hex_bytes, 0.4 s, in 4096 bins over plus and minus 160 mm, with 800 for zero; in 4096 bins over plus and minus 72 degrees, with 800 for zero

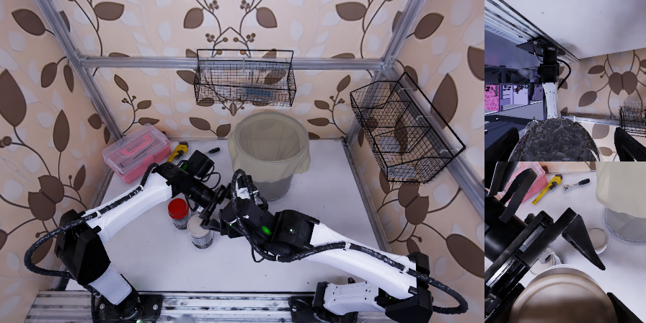R -20 617 321, -39 66 64, 92 27 28, 79. L -25 661 331, 79 49 -36, 44 -5 90, 93. Camera 895, 0 77 64, 100 0 0

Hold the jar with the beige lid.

8018017FA7FE8047FE51C8027FE7FC800800800000
